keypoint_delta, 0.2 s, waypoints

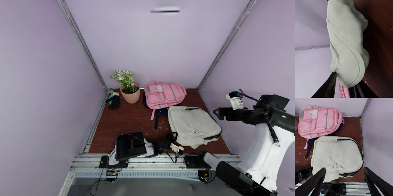R 448 460 276, -3 75 66, 100 1 3, 86. L 212 707 220, 77 22 60, -19 97 -12, 32. Camera 790, -1 77 64, 100 1 0

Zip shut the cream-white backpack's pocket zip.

R498500500498500500507500498 L494520501498489501489552495
